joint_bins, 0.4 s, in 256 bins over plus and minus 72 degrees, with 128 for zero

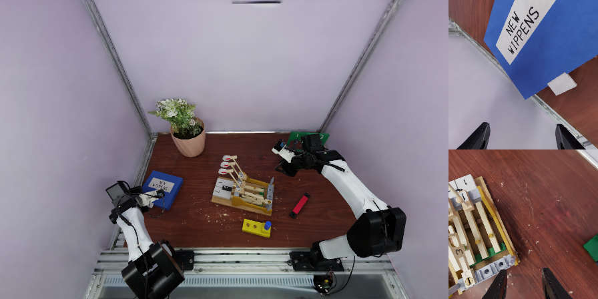R joints 10 84 74 -48 -25 -36, 349 -178 201, 41 49 -77, 78 -63 2, 34. L joints 41 57 38 -34 11 106, 228 459 127, 57 24 -78, -73 -28 -62, 63. Camera -123 67 884, 64 1 -77, 0 -100 -1

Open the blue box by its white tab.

132 132 136 124 126 123 102 129 128 128 128 129 128 182
